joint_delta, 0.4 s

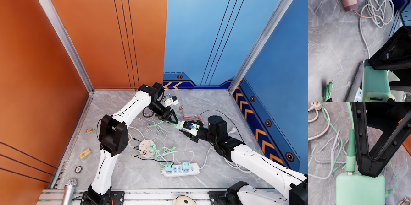R joints 24 71 35 7 -25 -42, 305 -94 167, 56 71 -42, 81 -38 44, 39. L joints -30 129 124 -76 53 9, 331 -42 181, -32 -73 -61, -53 -40 75, 54. Camera -56 58 793, 65 0 -76, 0 -100 0

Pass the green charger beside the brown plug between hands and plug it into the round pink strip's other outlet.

R506500502507497500461 L469470451567494473501
